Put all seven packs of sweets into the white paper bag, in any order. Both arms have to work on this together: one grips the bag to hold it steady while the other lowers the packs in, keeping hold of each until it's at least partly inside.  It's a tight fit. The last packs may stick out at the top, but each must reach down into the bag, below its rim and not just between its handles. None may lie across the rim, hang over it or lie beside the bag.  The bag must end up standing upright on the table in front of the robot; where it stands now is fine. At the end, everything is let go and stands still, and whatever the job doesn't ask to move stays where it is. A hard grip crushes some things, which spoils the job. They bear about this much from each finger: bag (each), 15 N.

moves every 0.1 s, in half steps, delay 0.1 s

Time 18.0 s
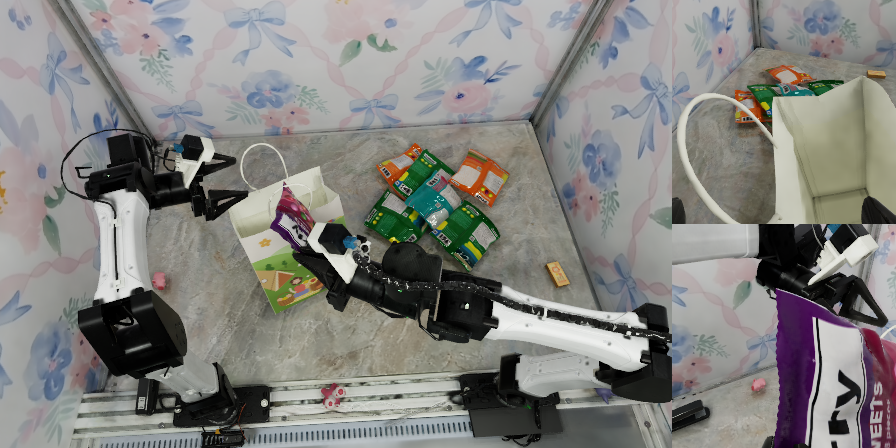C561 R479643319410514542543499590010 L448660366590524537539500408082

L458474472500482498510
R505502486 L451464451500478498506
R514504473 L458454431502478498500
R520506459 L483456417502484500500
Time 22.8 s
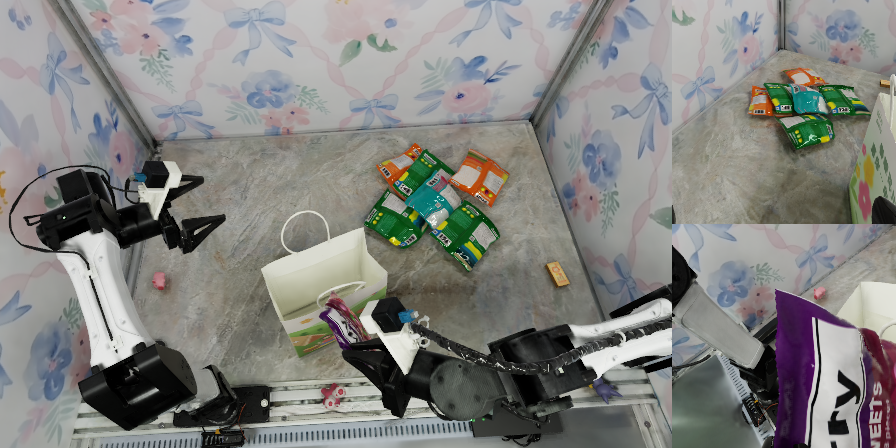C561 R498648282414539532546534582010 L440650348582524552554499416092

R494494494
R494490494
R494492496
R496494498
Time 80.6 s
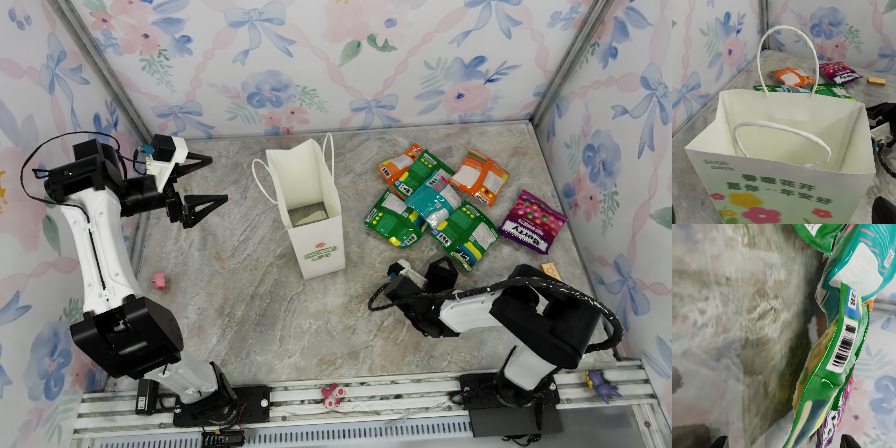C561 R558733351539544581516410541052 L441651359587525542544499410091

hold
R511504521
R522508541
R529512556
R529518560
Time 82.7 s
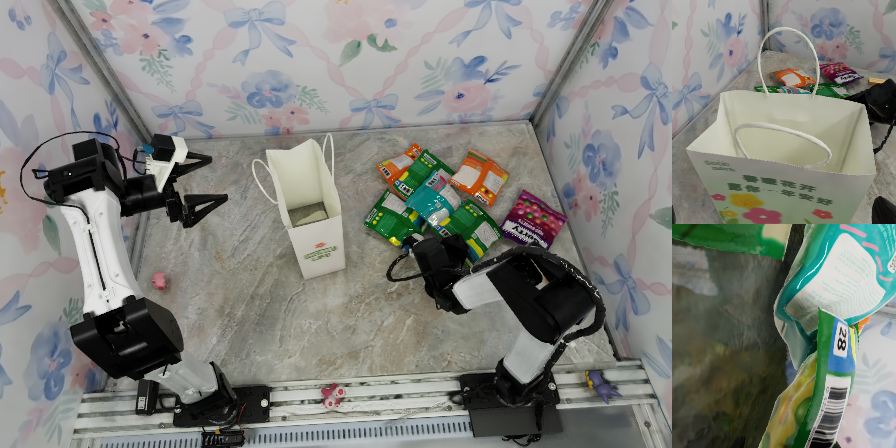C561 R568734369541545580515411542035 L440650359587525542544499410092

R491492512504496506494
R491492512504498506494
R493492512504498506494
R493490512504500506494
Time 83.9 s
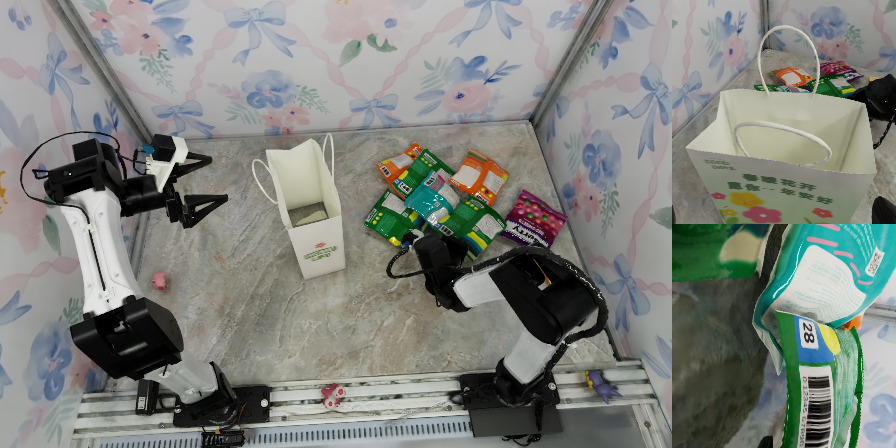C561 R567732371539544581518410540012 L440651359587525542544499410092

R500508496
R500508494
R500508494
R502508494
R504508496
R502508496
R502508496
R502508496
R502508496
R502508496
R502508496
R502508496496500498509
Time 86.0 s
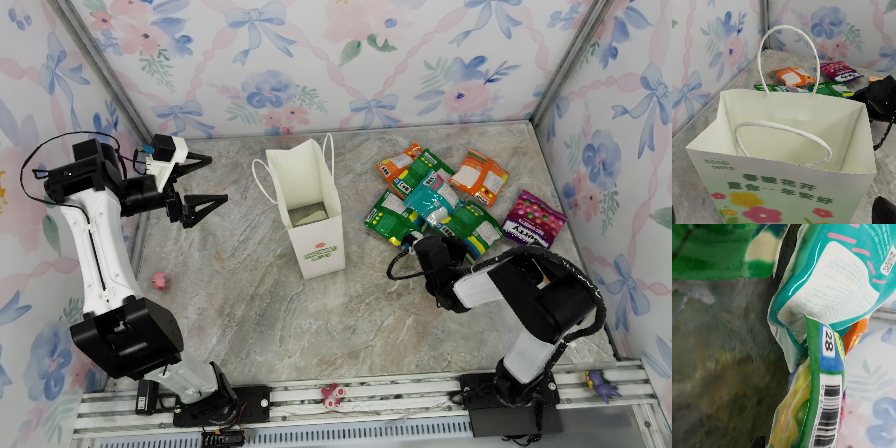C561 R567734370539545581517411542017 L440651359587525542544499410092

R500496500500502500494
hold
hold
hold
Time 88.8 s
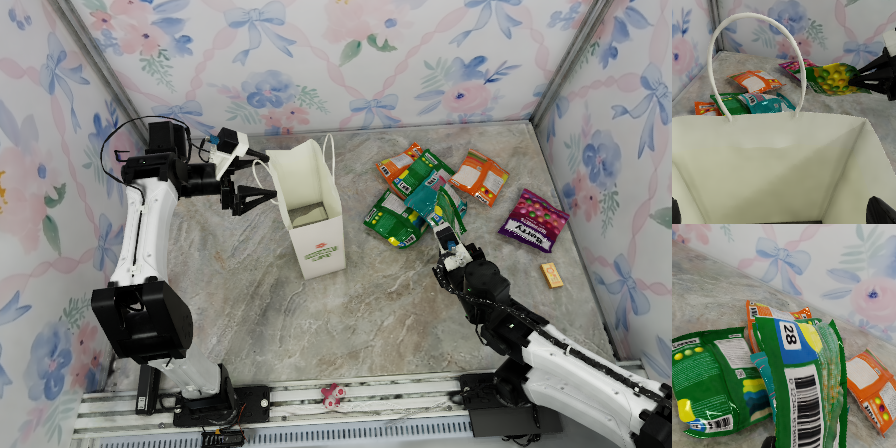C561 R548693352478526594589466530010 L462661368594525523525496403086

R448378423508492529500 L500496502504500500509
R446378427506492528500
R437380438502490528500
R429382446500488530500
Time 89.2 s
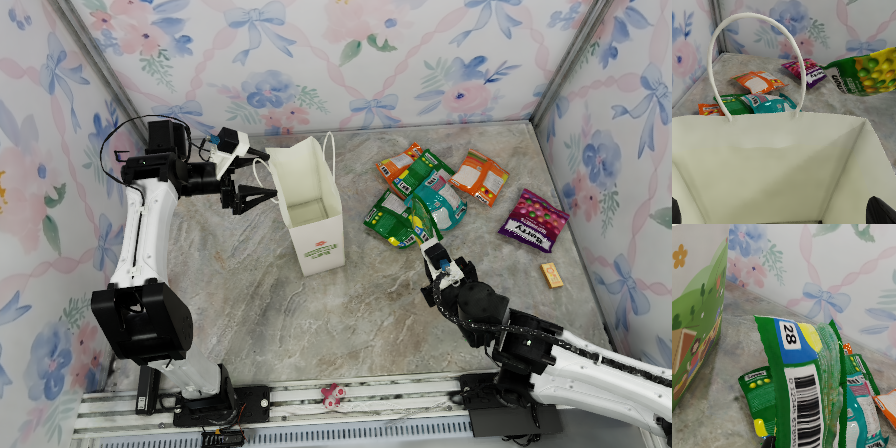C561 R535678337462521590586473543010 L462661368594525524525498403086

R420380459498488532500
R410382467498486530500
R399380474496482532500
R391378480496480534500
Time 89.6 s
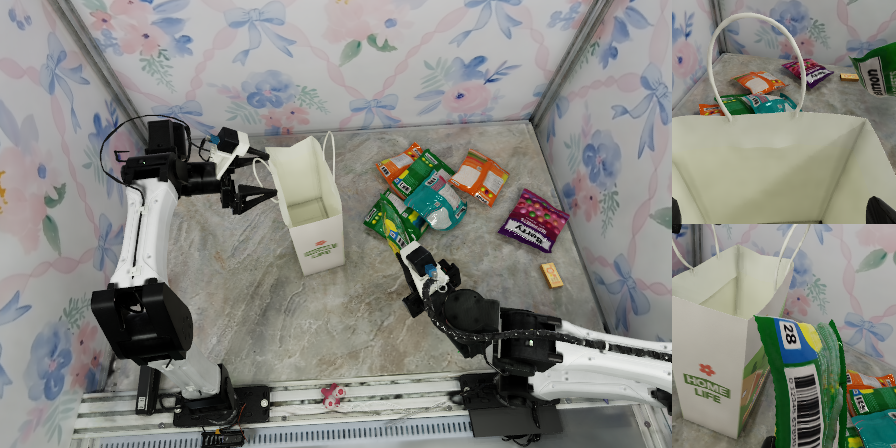C561 R520663328449521584581480554010 L462661369594525524525498403086

R383378479494476538500
R373380473494470538500
R387396473494472536500
R405410475496476534500
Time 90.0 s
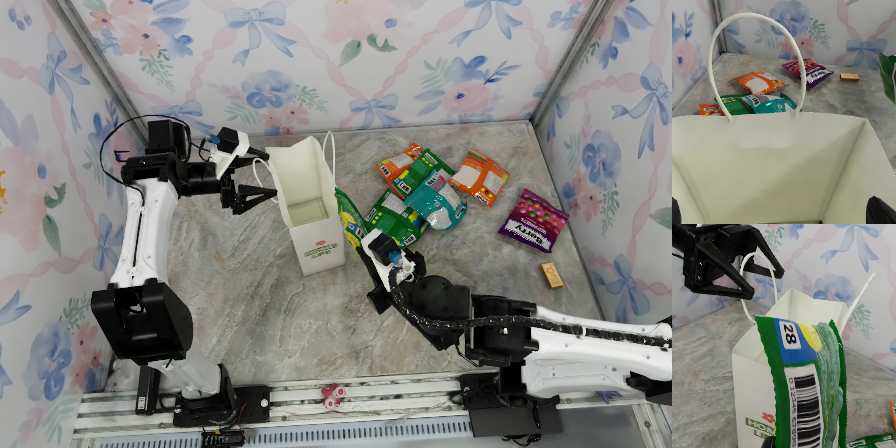C561 R502651325438521576575488565010 L462661369594525524525498403086

R443428483498486530500
R469438490500492528500
R484442495501496526500
R490442499503500526500
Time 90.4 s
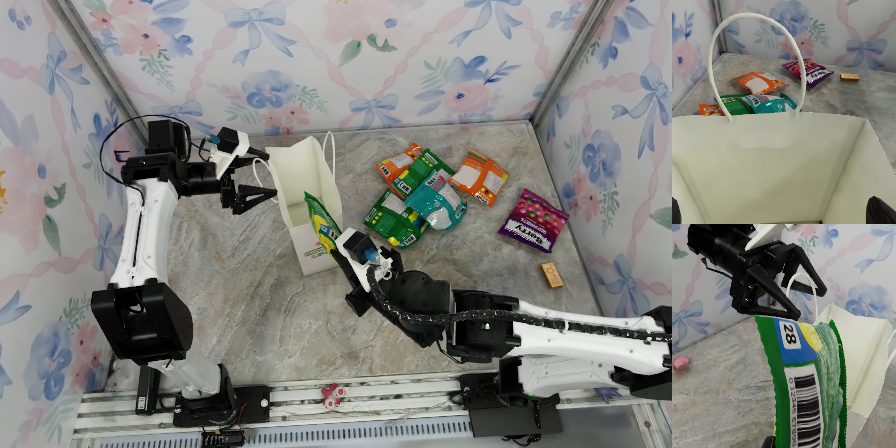C561 R494649323432521570570491571010 L462661368594525524525498403086

R490442499503500526500
R492442502503500526500
R492444502503500524500
R492452502503500522500
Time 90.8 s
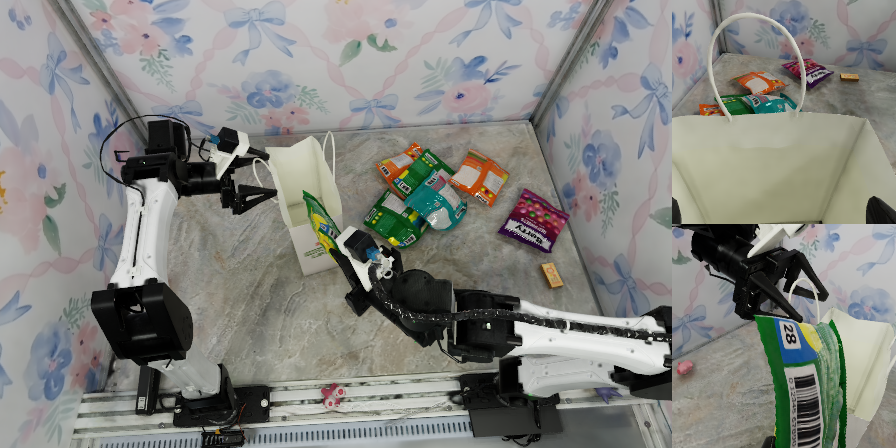C561 R493646323431519570570493571010 L462661368594525524525498403086

R494466500503500516500
R494480500501500512500
R496490500502500506500
hold
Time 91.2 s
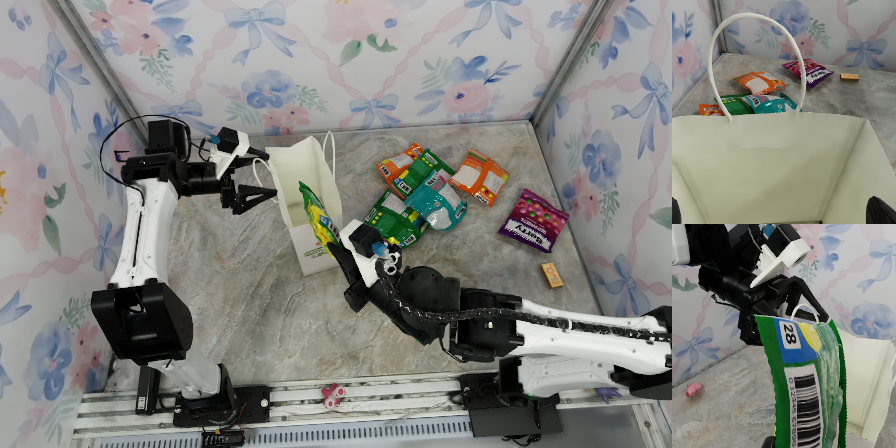C561 R492641323430513570570498571010 L462661368594525524525498403086

hold
R500504500
R500506500
R500506500
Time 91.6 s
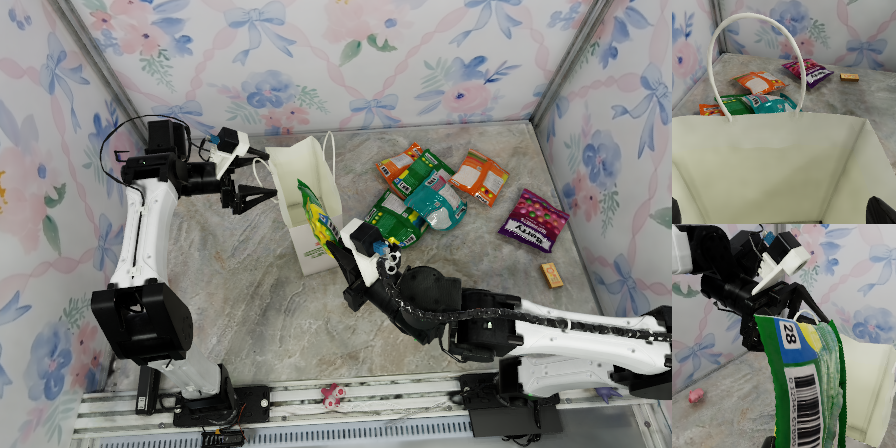C561 R492641323430512570570499571010 L462661368594525524525498403086

R500506500
R500506500
R502506500
R502506502
R500506502
R500506500
R502506500
R502506502
R502506502
R496512542505506510500
R491518582513510521500
R485520613518512529500
R481508621522510535500
R476484609522504535500
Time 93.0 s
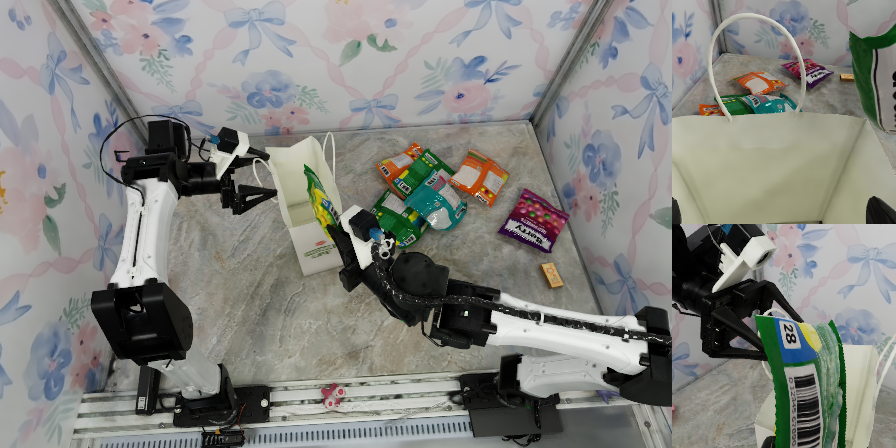C561 R491647335434505575575500566010 L462661369594525524525498403086

R478486611518504527500
R476488607513502517500
R472474599511498517500
R478470575511496517500
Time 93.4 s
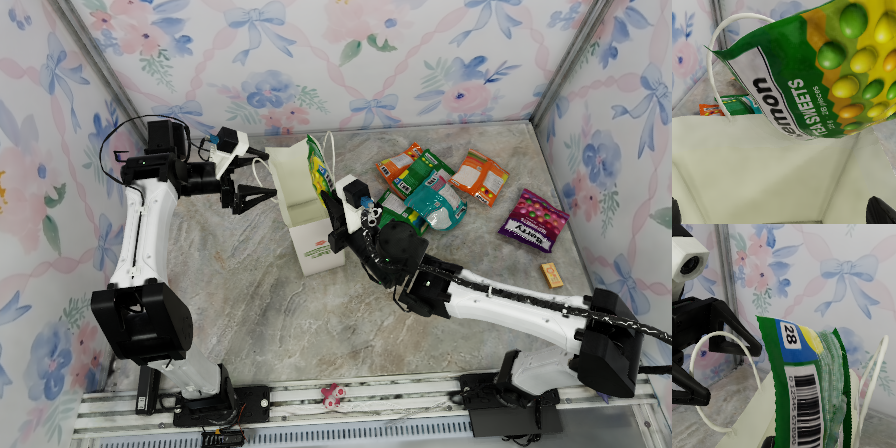C561 R488653356440498580580502560010 L462660369594524524525498403086

R483474553513496519500
R495500524511494517500
R502520508509496515500
R513540489507496512500
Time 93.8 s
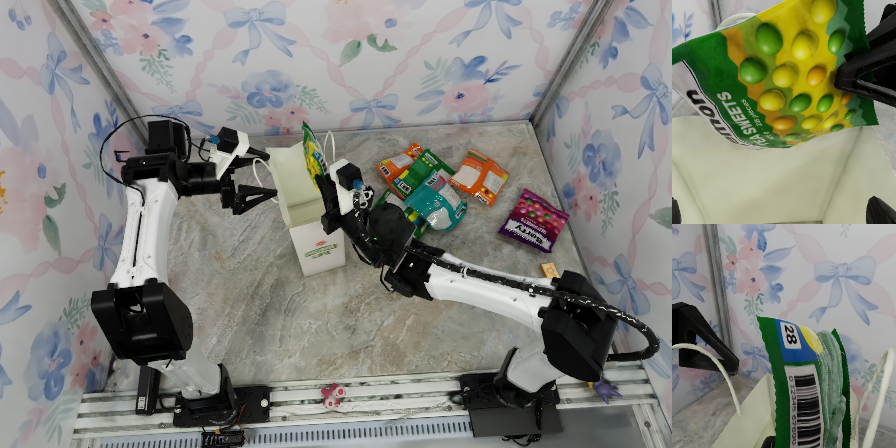C561 R486656364441494580580504560010 L462660368594524524525498403086

R517550481506496508500
R515538479506496508500
R513522479505496510500
R509504486505498510500 L496500504
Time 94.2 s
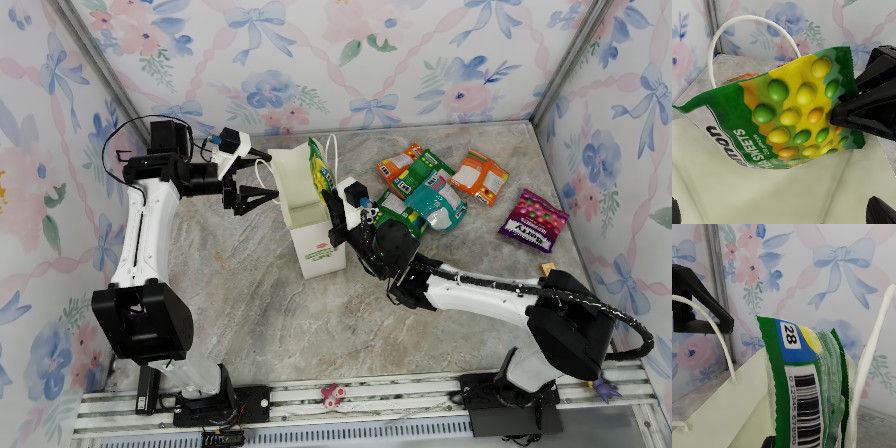C561 R489665362440492580580504560010 L463660368594524522524497403086

R504502492502498506500 L496502504
R500502494 L494502504
R500502494 L494502506
R500502494 L496502506
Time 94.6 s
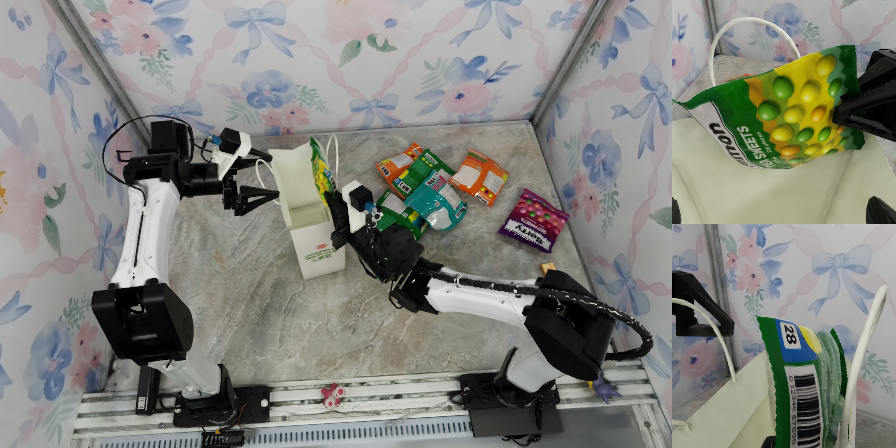C561 R490665362441490580580505560010 L464660367595524522524497403086

R500502494 L496502506
R498502494 L496502504
R498502496 L496502504
R498502496 L496502504
L496500504
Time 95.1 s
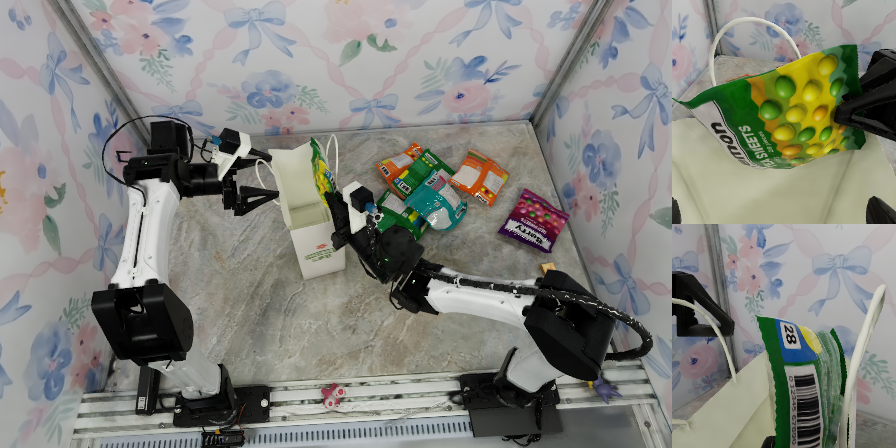C561 R490665361440489580580506560010 L464660367594524522524497403086

L498502504
hold
hold
R504502502 L504504496
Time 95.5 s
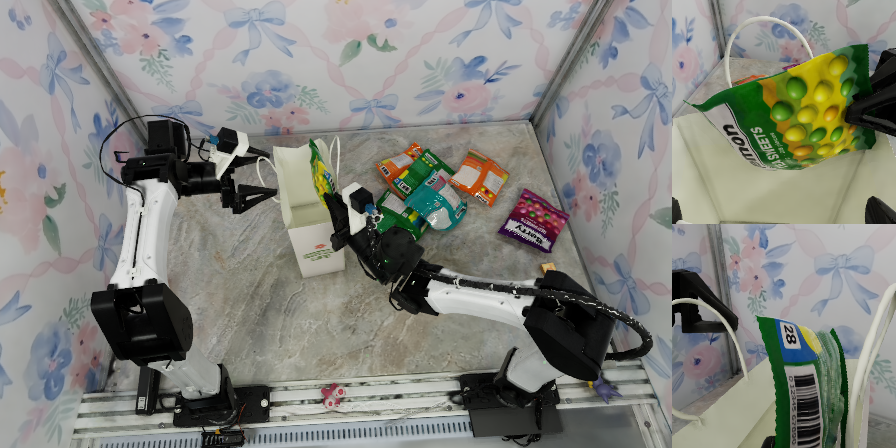C561 R489665361440489579579506561010 L462660369594524524525500403085

R504502502 L504504494
R502502502 L504504494
R502502502 L504502494
L504502496
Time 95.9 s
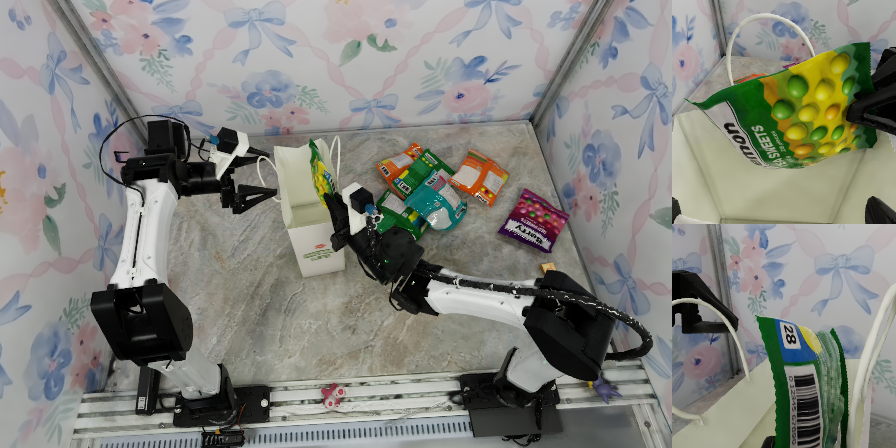C561 R489665361440489579579506561010 L462660369594524524525500403085

L502502496
hold
R502502502500500498523
R500502502500500498523
R500502500500500498513
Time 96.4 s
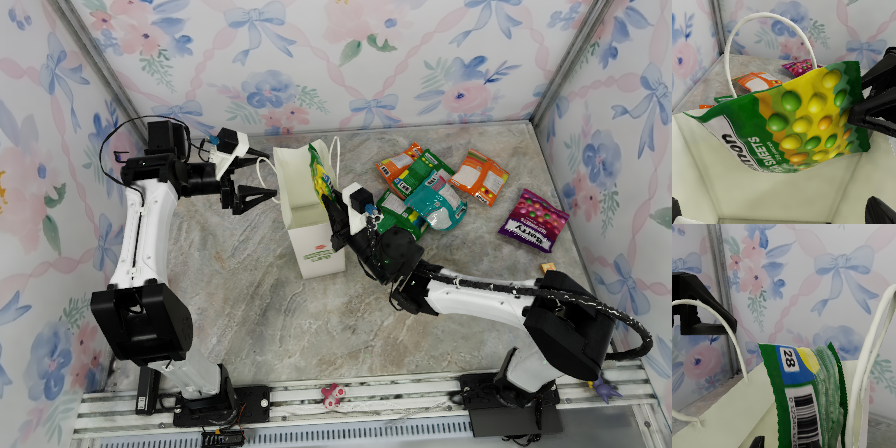C561 R489665361440489579579506561026 L462661368594525524525498403085

hold
L500498504
L502496504
L502496504
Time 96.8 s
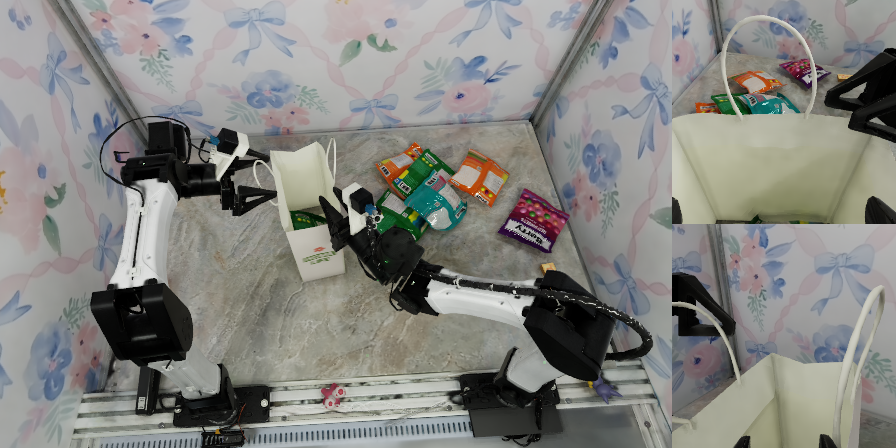C561 R489665361440489579579506561032 L462661368594525524525496403085

L500498504
R522490471 L500498504
R545482443 L500498504
R575464418491500489500 L502498504
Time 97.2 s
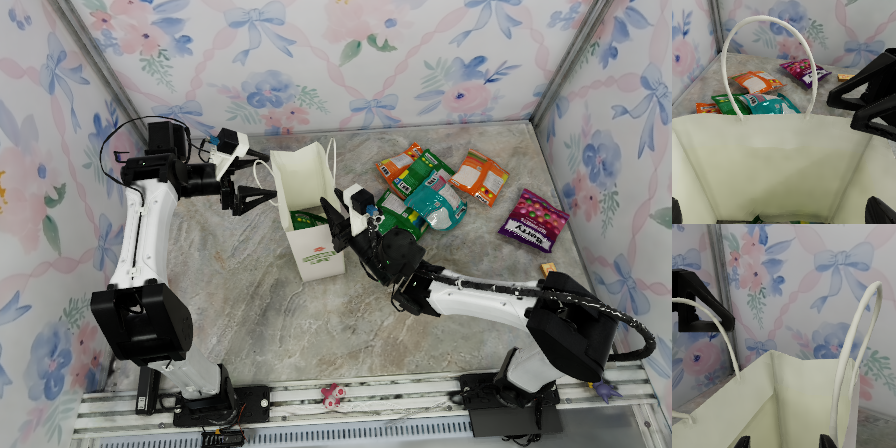C561 R491666359440490579579506561032 L462661368594525524525497403085

R589450411483502483500
R609476450482514463520
R621530491479528443520
R612596544482538425510
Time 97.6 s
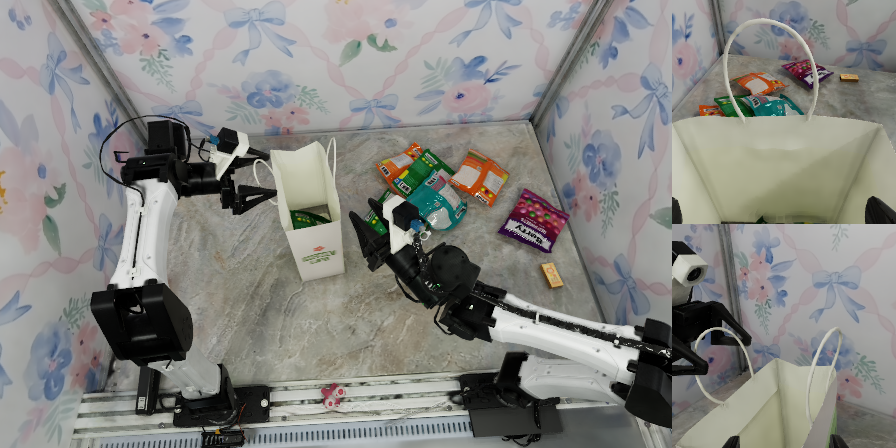C561 R507652344439492579579505561047 L462660368594524524525499403085

R608624580491546417500
R611620591497546420500 L500500500498500500514
R615614583500542422500 L500500500498500500507
R620604573500540424500
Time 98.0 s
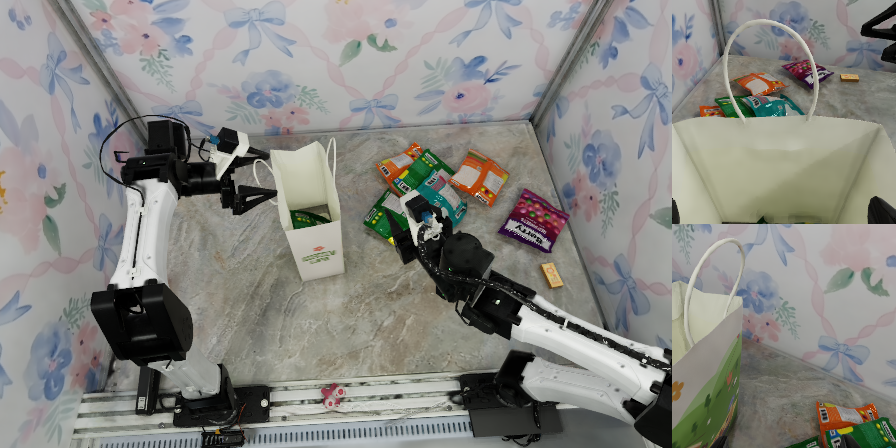C561 R525666355459514590587477543052 L462660368594524524525499403090

R624596565500538426500
R627590553496536428500 L504504498498506500500
R631586548492534429500 L506504498498510500500
R634582536488534431500 L508504500498512500500
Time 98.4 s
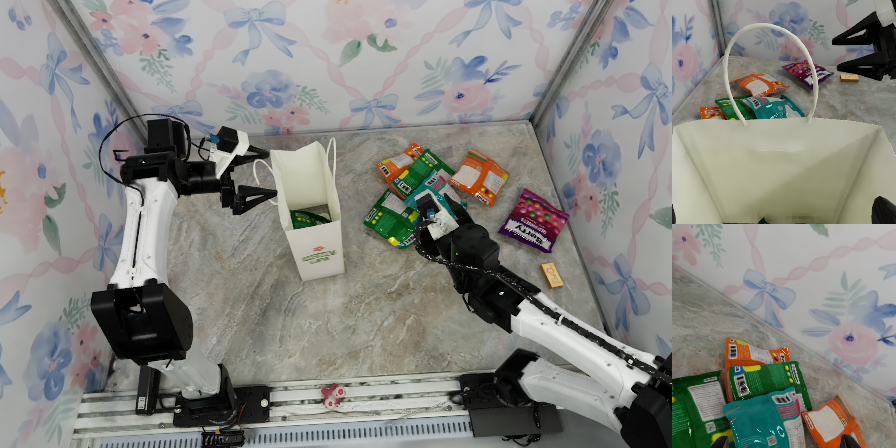C561 R546680365485525596581447526052 L463659369594525523524500403091

R639582526484532431500 L508508494496512498500
R640586512480532431500 L507508490494510498500
R642584504476530433500 L505506490496506498500
R641580492472528434500 L502504492496504496495
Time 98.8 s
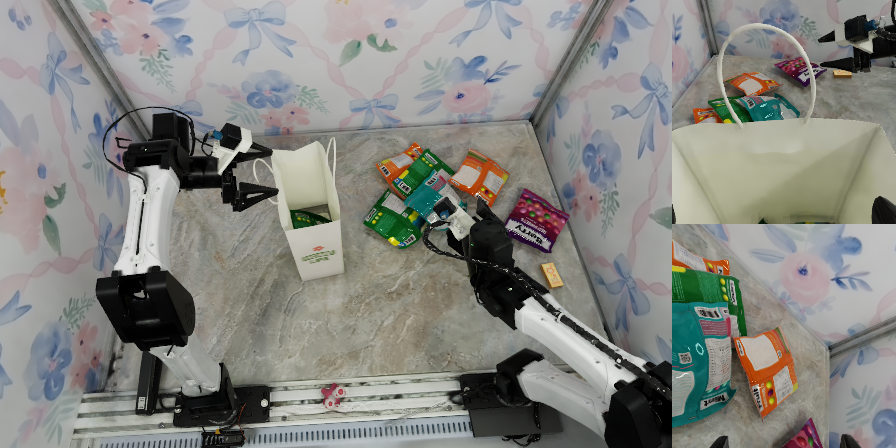C561 R568693368512533594563425519052 L463660369595526519520500402091

R639574484470528436500 L502504492496502496495
R636572470465526440500 L502502494496502496495
R635572460461526442500 L502502496498502496495
R620578461463524450500 L500502496498502496495
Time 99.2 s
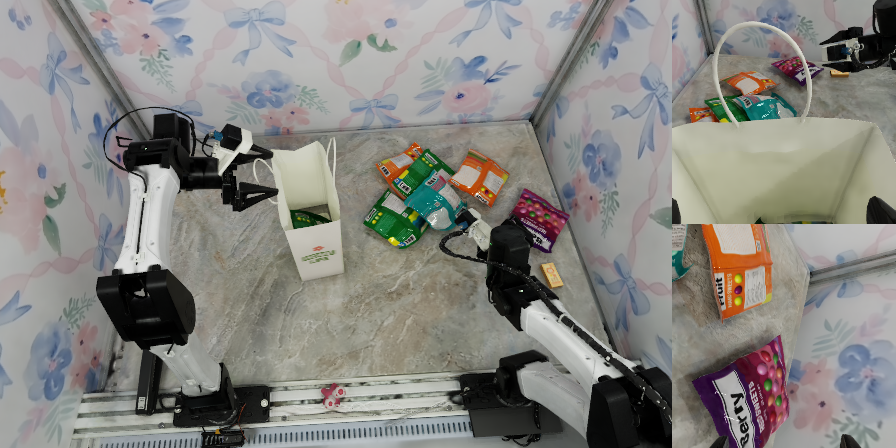C561 R591705364536541584542413525052 L464660369595526518519499402086

R604584464466520456500 L500502498498502496495
R567578484478512471500 L500502500498502496495
R540562500489506481500 L500502500498500498495
R517522515503502490500 L500502500498500500508
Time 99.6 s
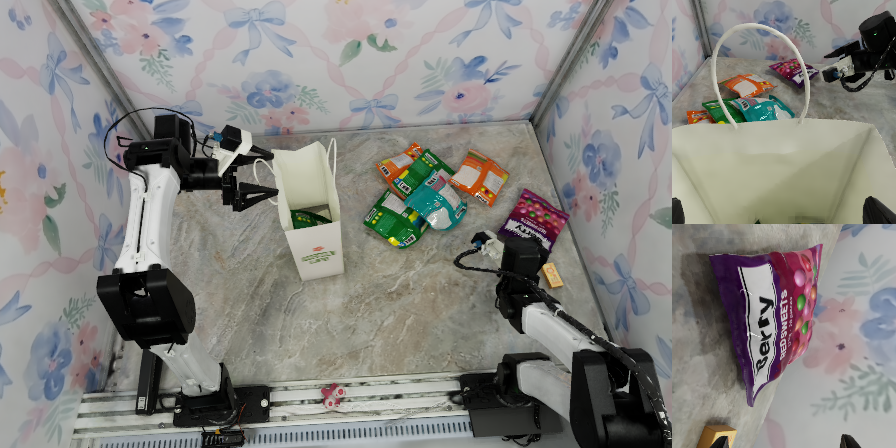C561 R605721357552548571528412539052 L464660368595525517518499402083

R511498517510502495500
R509488513510502497500
R510494507506502496500
R508504502
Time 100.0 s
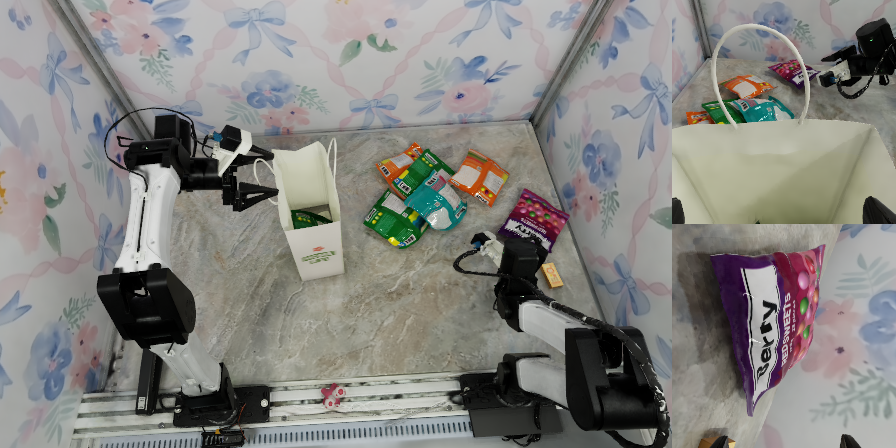C561 R606721359552545573525411537052 L464660368595524517518499402083

R506508500
R506508498
R506504498
R504500498
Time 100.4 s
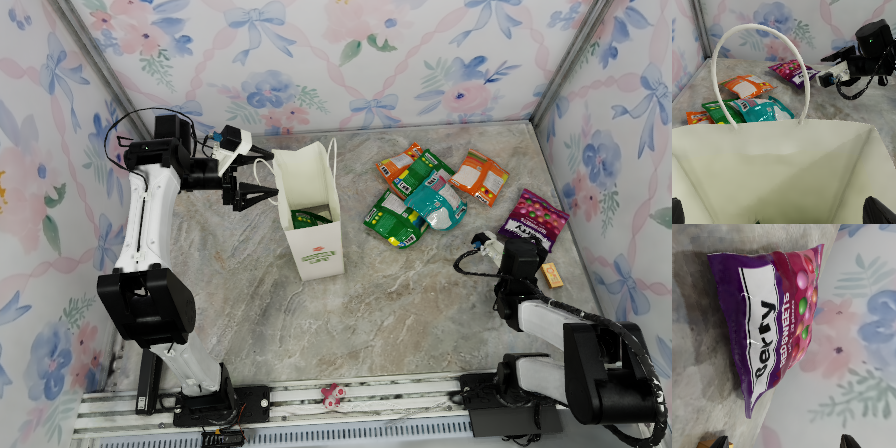C561 R607722359553544573524410537052 L464660368595524517518499402083

hold
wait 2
R507530510498504502500
R515560525
R520566531
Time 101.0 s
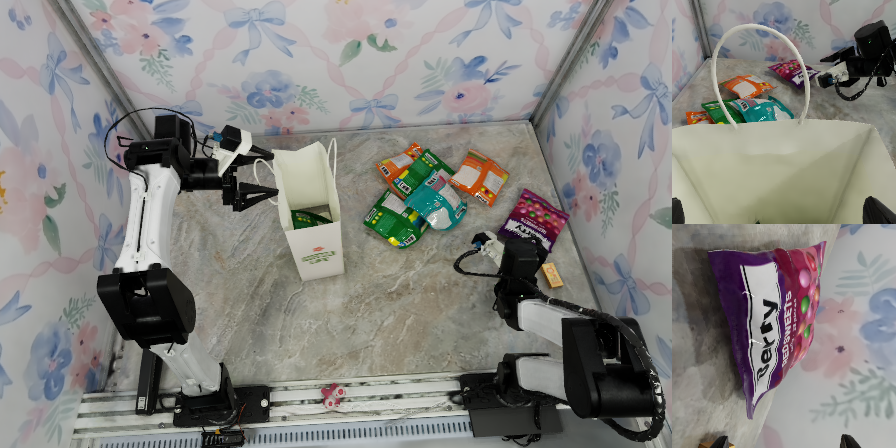C561 R608725360554546571525411538052 L464660368595524517518499402083

R522542537508502502500
R517496551520498501500
R517502549512496503500
R519504553506494502500
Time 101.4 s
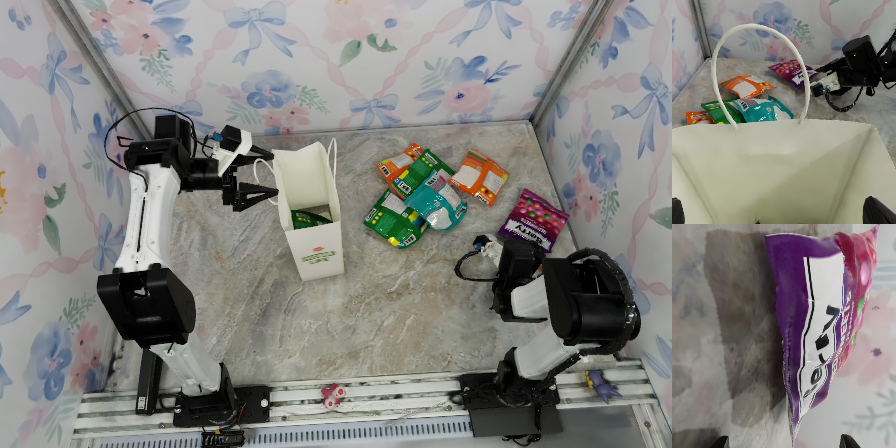C561 R612734363557546568526411538051 L464660368595524517518499402083

R525506558502494502500
R525508558500492502500
R525510556498492504500
R516508543496492504500
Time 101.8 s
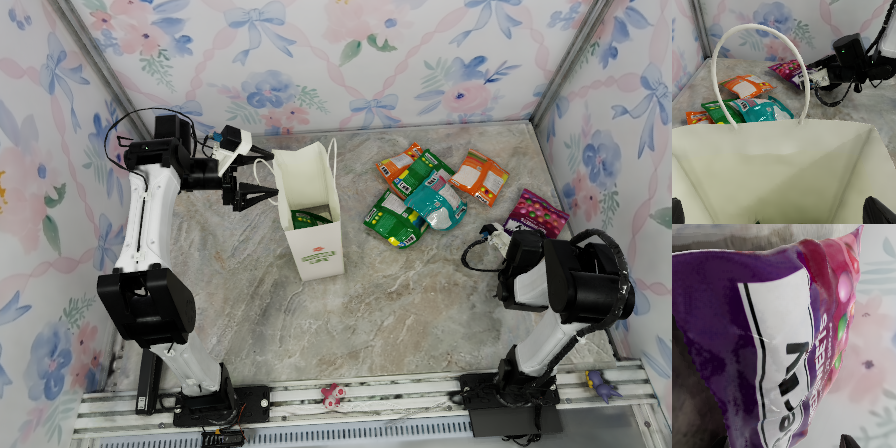C561 R618734371557543570526410534051 L464660368595524517518499402083

R506506530494492504500
R497504518494492504495
R497500516496492504495
R497496514496494502494
